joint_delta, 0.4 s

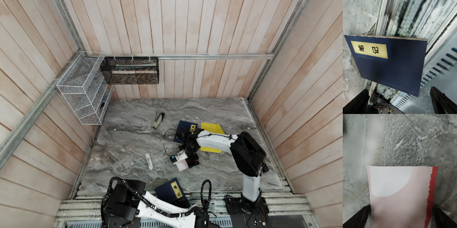R joints 46 112 75 -48 -9 -67, 238 -26 15, -7 16 -99, 92 39 0, 92. L joints -106 106 77 -76 -17 -43, -28 28 71, 35 17 -92, -84 -38 -39, 87. Camera -126 63 876, 64 -1 -77, -2 -100 -1

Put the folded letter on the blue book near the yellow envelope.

R499512493514500499496 L500500500500500500501
